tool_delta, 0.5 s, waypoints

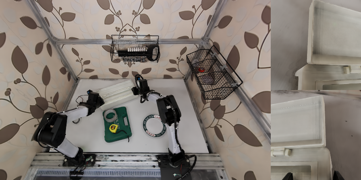R -17 801 651, -48 57 66, 87 26 41, 43. L -304 803 527, -3 70 71, 85 -35 38, 42. Camera 881, -1 78 62, 100 1 0

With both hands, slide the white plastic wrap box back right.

R491512505497498502471 L489490503504496502472
